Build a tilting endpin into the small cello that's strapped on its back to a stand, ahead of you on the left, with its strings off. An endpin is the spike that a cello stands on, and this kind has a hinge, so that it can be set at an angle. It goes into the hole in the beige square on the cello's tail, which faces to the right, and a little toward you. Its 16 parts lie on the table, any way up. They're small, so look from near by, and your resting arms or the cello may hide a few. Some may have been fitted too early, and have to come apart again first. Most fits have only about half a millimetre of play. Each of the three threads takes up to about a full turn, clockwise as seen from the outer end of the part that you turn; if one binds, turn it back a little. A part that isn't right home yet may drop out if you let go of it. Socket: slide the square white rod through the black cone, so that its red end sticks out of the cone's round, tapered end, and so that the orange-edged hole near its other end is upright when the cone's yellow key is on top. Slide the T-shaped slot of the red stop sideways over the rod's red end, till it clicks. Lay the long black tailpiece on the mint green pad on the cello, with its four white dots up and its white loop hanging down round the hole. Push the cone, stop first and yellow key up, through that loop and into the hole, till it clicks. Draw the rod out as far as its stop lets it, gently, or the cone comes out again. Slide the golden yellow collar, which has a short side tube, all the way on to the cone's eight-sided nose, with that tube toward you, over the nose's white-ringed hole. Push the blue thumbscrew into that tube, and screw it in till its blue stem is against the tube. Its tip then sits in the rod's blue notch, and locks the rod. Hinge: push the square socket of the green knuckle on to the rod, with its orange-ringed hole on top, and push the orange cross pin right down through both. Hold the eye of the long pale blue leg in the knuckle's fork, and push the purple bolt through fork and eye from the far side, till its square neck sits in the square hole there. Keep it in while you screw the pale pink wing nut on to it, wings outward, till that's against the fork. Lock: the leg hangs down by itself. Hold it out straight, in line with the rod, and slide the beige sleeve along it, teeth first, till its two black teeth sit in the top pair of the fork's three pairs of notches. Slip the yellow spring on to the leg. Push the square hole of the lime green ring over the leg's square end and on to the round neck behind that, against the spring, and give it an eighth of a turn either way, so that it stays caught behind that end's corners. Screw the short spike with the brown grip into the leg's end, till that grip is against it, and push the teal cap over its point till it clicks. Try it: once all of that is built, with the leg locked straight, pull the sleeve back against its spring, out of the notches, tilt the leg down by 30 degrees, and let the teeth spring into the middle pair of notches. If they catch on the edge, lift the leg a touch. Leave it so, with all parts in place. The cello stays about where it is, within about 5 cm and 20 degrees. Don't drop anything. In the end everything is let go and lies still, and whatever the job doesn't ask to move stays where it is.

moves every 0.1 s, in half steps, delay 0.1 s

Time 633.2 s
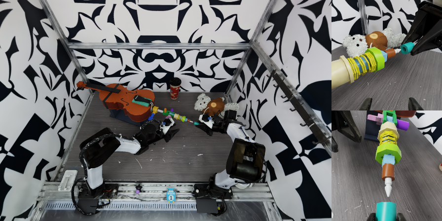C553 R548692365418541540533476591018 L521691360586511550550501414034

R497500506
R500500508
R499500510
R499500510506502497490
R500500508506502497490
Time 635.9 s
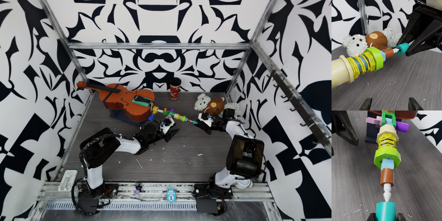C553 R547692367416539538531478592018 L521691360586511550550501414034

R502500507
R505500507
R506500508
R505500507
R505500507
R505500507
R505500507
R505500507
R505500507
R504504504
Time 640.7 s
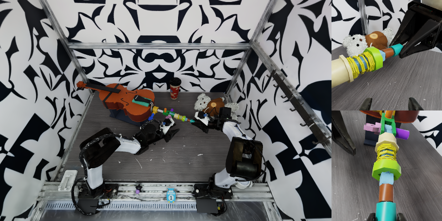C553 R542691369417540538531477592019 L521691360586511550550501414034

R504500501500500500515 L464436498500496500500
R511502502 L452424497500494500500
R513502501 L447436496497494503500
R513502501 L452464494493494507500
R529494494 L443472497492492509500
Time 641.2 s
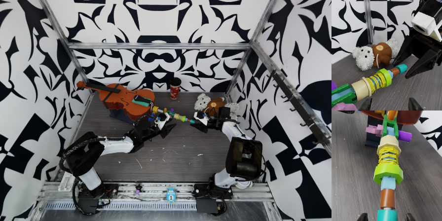C553 R541691369416540537530477592035 L514676360584507554554502416034

R547486486 L438478498491490510500
R557478479 L428476499491488510500
R552462487494498497500 L421472504492486509500
R542454492487494494500 L415478507490484508500
R537450498480492493500 L411490512489482509500
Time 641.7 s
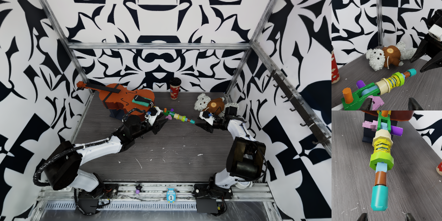C553 R549686368418541540532475592035 L502665361580509560560501420034

R526478492477494496500 L438506506489486509500
R510492492468496490522 L440512510488484511500
R490494499462496485522 L433516518486482509500
R485478516461496478512 L414512527486476509500
R488488511467498483500 L432508519490480508500
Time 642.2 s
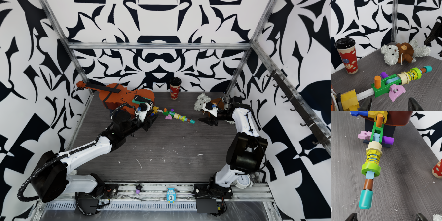C553 R551675372419549533525478594056 L488662365572513568568501427034

R486496506462502482500 L436512520492480506500
R483504504458506478500 L433520526489478506500
R472492516459504474500 L414520538489472506500
R483498509465506479500 L433516526490478505500
R483506507466510475500 L436514526492478503500
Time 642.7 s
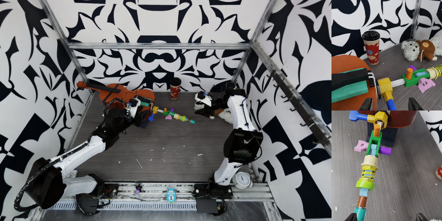C553 R544667377425561525520484597056 L474662371561518577579500438034

R481514507466512472500 L435516530492478503500
R470506516469512466500 L420518541492472503500
R479510511473512473500 L438514530492478503500
R481518512477516471500 L441516530492478503500
R477524517480520468500 L437518534492478503500
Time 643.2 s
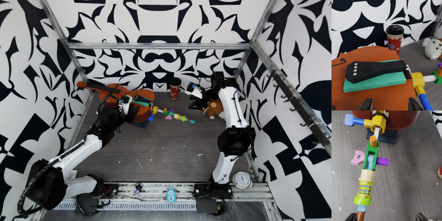C553 R535663380435573521520490598056 L461664377549522584586500450034

R463520529484522464500 L422520548492472503500
R474522523489518471500 L441516538493478502500
R478538510483522468500 L445514537493480502500
R477554498478526464500 L440510537496478502500
R477552501481526464500 L437508540497478500500
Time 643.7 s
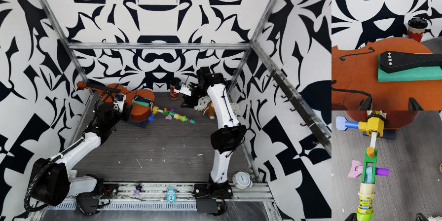C553 R525663382448583521524490597056 L449669384537527589592500462034

R486562482477518469500 L456504528497484500500
R514566472473516473500 L482494516501492499500
R531568469470516476500 L493486510
R532558467473512479500 L496484510
R527536476482510484500 L496484510
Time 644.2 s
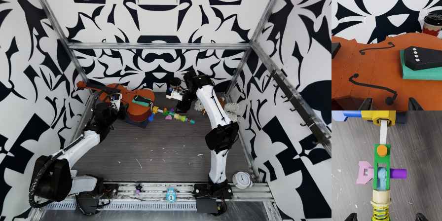C553 R520672377461591513530499596056 L443672387530529591595500469034

R520528483489506488500 L496484510
R515526489494504492500 L496486507
R514524494497504492500 L496492504
R510518501501502493500 L497496503
R509512505504502496500
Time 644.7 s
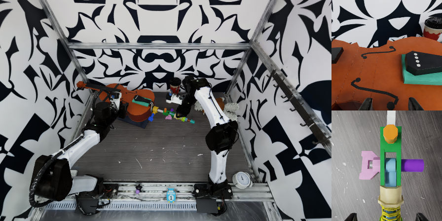C553 R521679374465594506532506595056 L443670388529528592595500470034

R509512505504502496500
R510512504504502496500
R510506504504502496500
R510502504504502496500
R511496502504502496500
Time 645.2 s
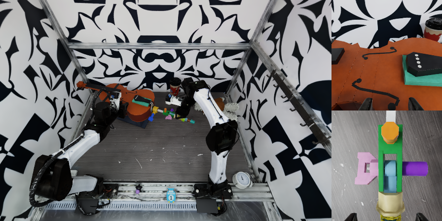C553 R521682375465594506532505595056 L443670388529527592595499470034

R513496501504502496500
R514496499503502494500
R514498499503502494500
R513498501
R508500500
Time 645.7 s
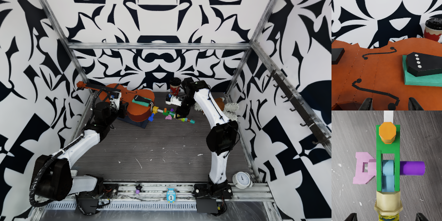C553 R521682375466594508532503595056 L443670388529527592595499470034

R506500500
R504502498
R504502498
hold
hold
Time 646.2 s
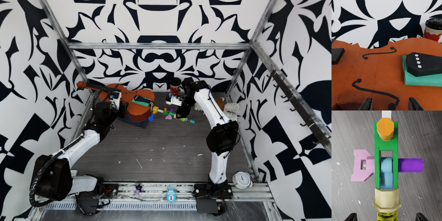C553 R522682375468594509532502595056 L443670388529527592595499470034

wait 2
L526492486503504500500
L552486472506506503500
L559484467509508502500
L570478455513508501500
L563478451514506499500
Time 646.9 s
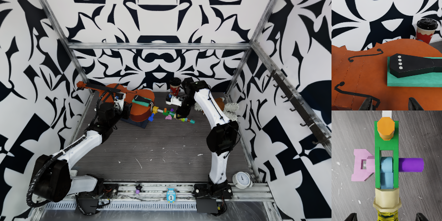C553 R522682375468594509532502595056 L450668385532526591594501466034

L558486450513504501500
L562494446511506499500
L560500446513504498500
L564502441513504498500
L540500458510502498500
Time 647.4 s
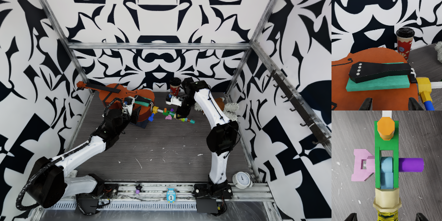C553 R522682375468594509532502595056 L465665376539518590592504460034

L539502460511500497500
L543506458514502494500
L560516446514504494500
L546516458510504495500
L541528467507502495500
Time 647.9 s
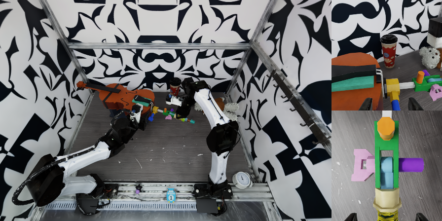C553 R522682375468594509532502595056 L477664368544509589589504455034

L542540468507502495500
L556556462507502495500
L544548467504504496500
L533548473505502494500
L527550476508500491500
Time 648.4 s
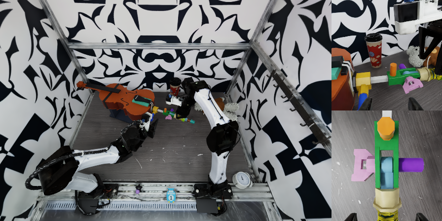C553 R522682375468594509532502595056 L488671362548505588588503452034

L533566476507502493500
L527560473
L513544479504502496500
L503528484505500491500
L503538484504500496500
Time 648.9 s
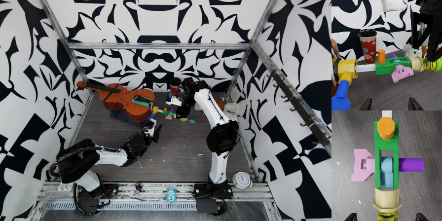C553 R522682375468594509532502595056 L494681360548501588587502452034

L502548483
L500540482
L499532483
L499530483500502500500
L499534486
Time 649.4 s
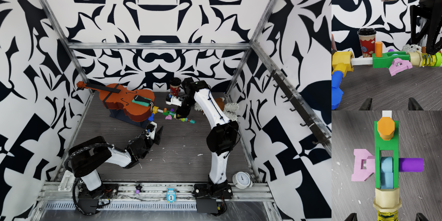C553 R522682375468594509532502595056 L495686360548497588588500452034

L501538484
L499538483499504504500
L499532483497504506500
L496528483497504506500
L498522485497504506500
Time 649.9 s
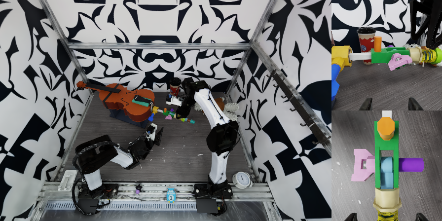C553 R522682375468594509532502595056 L495688359548496588588499452034

L498524485497504506500
L498526485496504507500
L498528485495504509500
L501524487496502507500
L502516491
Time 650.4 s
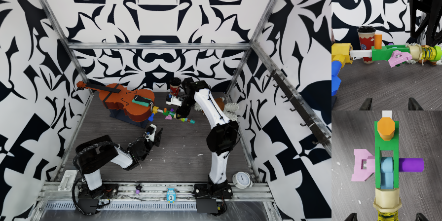C553 R522682375468594509532503595056 L495690358548497587588500452034

L501510496
L499506499
hold
hold
hold
R505474521506498508484
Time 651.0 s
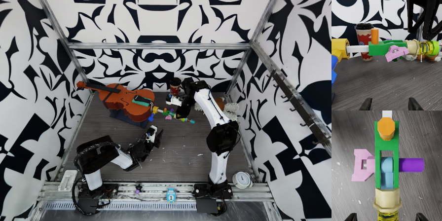C553 R522682375468594509532503595056 L495691357549498587587500451034

R512448540515496516484
R534438552521492527491
R552452553522486536500
R540484533511486526500
R542498519514482529500
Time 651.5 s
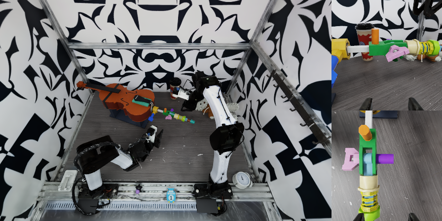C553 R529672381456588517533498594041 L495691357549498587587501451034

R544508505516478533500
R538508499516480530500
R548502498522484533500
R545504489527484535500
R536508481526484534500
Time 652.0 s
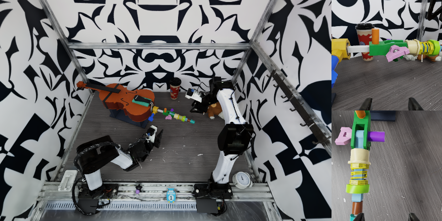C553 R541676380440578517528501596041 L495691357549498587587501451034

R540512477530488535500
R540514474534492536500
R530512476530492532500
R528510474537496533500
R525512472541498535500
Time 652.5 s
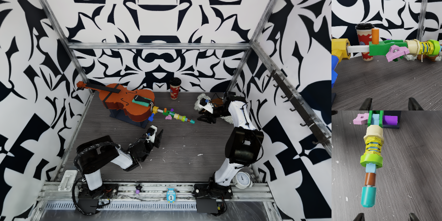C553 R551682372425562524528497596041 L495691357549498587587501451034

R516510474534498528500
R506508481537502525500
R495508488539502522500
R492514479535504524500
R498502496529502515500
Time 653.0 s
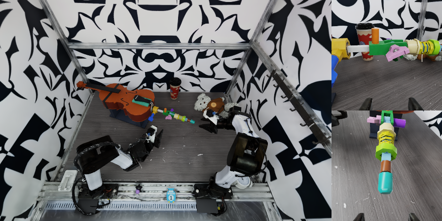C553 R553688363417544535532487594041 L495691357549498587587501451034

R494494516523502510500
R486492522516500506500
R480498519509500505500
R477498517506498505500
R478500515503498506500
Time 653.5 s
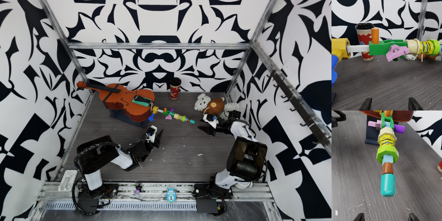C553 R552689364416537540534478591041 L495691357549498587587501451034

R481502512
R481502512
R482500511
R488498511
R493498507
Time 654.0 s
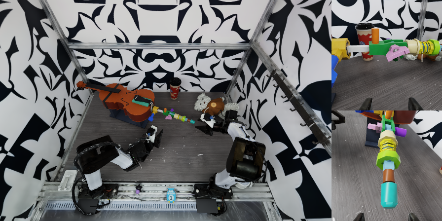C553 R548690365415536540534478592041 L495691357549498587587501451034

R495500506
R494500503
R494502503
R496500502
hold
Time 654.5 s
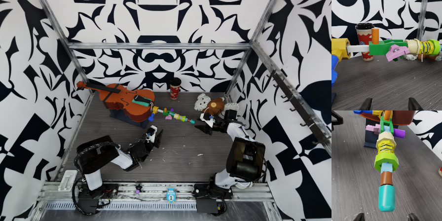C553 R548689366415535540534478591041 L495691357549498587587501451034

hold
hold
R492500503497500494500
R485498505495500488500
R488498508495500488500
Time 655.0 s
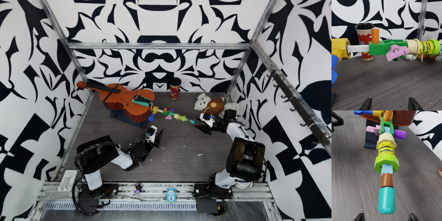C553 R546689366415535539533479592041 L495691357549498587587501451034

R495500512498504487500
R499502516499506489500
R498504517501506490500
R495504517502506491500
R495508517502506491500
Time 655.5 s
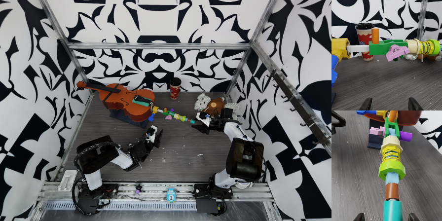C553 R543690366415538537532480593041 L495691357549498587587501451034

R497510516501506493500
R501508514501506493500
R506506511501506493500
R509506511501506493500
R509506508501504493500
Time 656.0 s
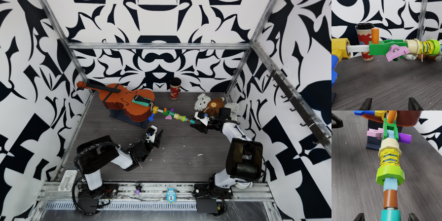C553 R541690368415538537532480593041 L495691357549498587587501451034

R509508508501504493460
R507508507501504493460
R507506507501504493482
R504504504501502496483
R504504504501502496483
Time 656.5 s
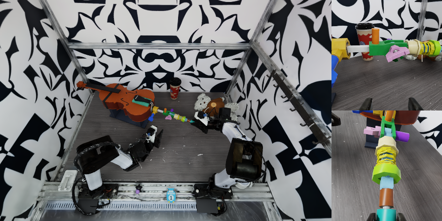C553 R541690368416539538533480592018 L495691357549498587587501451034

R504504504
R504504504
R504502501
R504502501
R504502501
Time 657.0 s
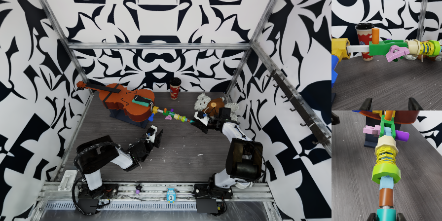C553 R542691368417539539533479592018 L495691357549498587587501451034

R504502501
R496498499500498500490
R487494499500496500490
R486490498501494501490
R483486498502492504490
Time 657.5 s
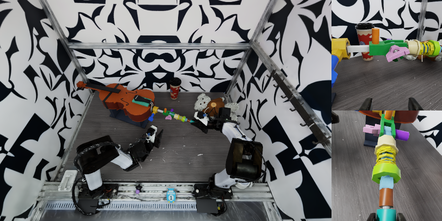C553 R542691368417540539533478592018 L495691357549498587587501451034

R480484495503490506490
R478480494503490508490
R478482494503490508490
R478482494503490508490
R478482494503490508490
R478482494503490508490
R484486497502494507490
R490490496500496506490
R491492498500496506490
R494496497500498503490
R499500499499500501490
R503502500497500500490
R503504500
R504504498496502499490
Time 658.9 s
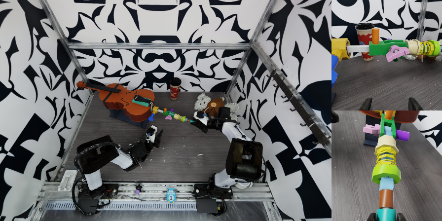C553 R541690369417541539532478592018 L495691357549498587587501451034

R507504498
R508506500
R508504500
R507504498
R504504498
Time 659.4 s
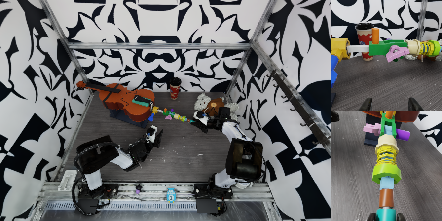C553 R541691368417541538532478592018 L495691357549498587587501451034

R504504498
R506504500
R504504498
R504504498
R504504498
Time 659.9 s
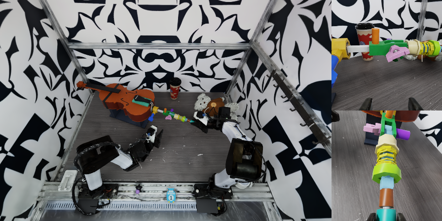C553 R542691368418542538532478592018 L495691357549498587587501451034

R503504500
R504504501
R504504501
R503504500
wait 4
R494498500
R492496500500498503490
R489494501
R486492501503496503490
R486490501503496503490
R483488501504494504490
R483488501504494504490
R483490501504496504490
R483488501504496504490
R483490501503494506490
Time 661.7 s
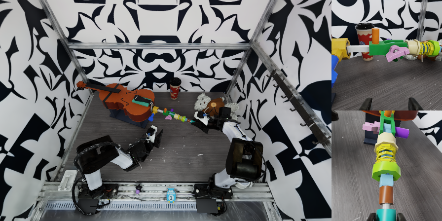C553 R542691368418542539533479592018 L495691357549498587587501451034

R486492501503496503490
R489496501501498501490
R492496500
R494498500
R494498500
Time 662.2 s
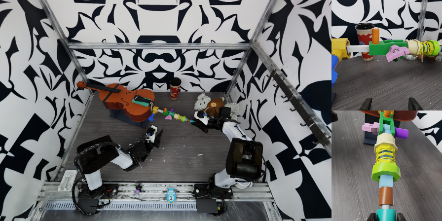C553 R542691369418542539533479592018 L495691357549498587587501451034

R494498500
R493498499
R493498499
R494498500
R496498499
R496498499
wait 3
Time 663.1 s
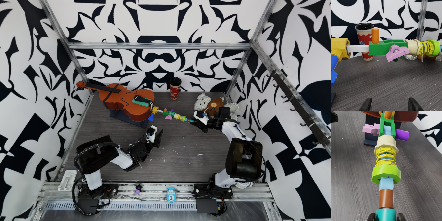C553 R541690369417541539532478592018 L495691357549498587587501451034

R500500497499500501526
R500500497499500501526
R500500497500500500521
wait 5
R523486489
R546474479
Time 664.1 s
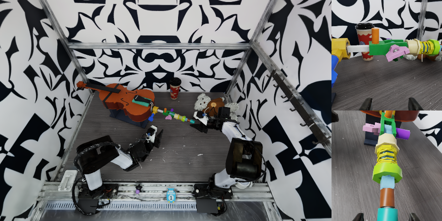C553 R541691368417541538532479592043 L495691357549498587587501451034

R560456479494498495500
R563438484490494491500
R522440496478488483515
R489462501463486478515
R462482503455490470508
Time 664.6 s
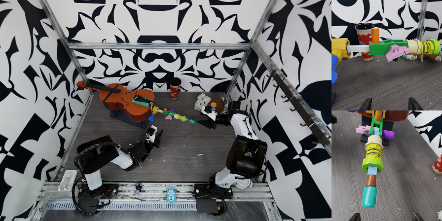C553 R551681370420547537531480593053 L495691357549498587587501451034

R452490508453494466500
R453488514455502460500
R454486521457508456500
R453482522465514452500
R453482522470518449500
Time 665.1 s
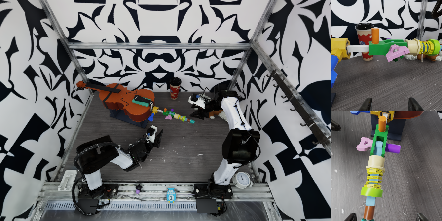C553 R538674376429568520520492598057 L495691357549498587587501451034

R474492511475518459500
R472496507481522459500
R468500503485524457500
R473500503488522462500
R481518491487518467500
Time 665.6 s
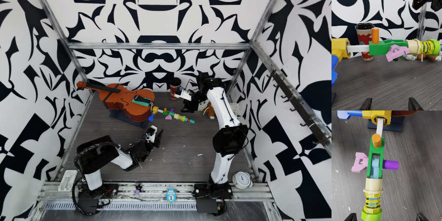C553 R525669379448584517524496597057 L495691357549498587587501451034

R505540480483518471500
R514552478482516475500
R512550478485512478500
R508530485491508483500
R506516497499506489500
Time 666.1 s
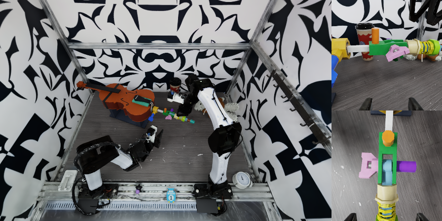C553 R522676375461591510530502595057 L495691357549498587587501451034

R509514502501504493500
R509518505503504494500
R505514507504502496500
R505508510508502497500
R502504510508502497500
